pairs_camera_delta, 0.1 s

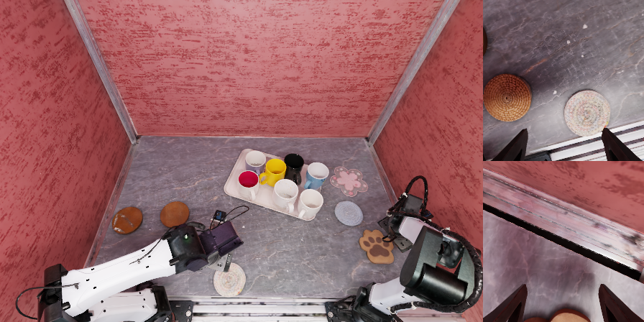R 561 266 896, 44 39 81, 41 72 -56, 74. L -80 272 736, 9 32 94, 96 22 -16, 75. Camera 883, 1 -63 -77

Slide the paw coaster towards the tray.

R: position x=-23 y=+25 z=+5 rotation rx=-1.5 ry=+0.5 rz=+2.2 grip=+1 | L: position x=+0 y=+0 z=+0 grip=-1
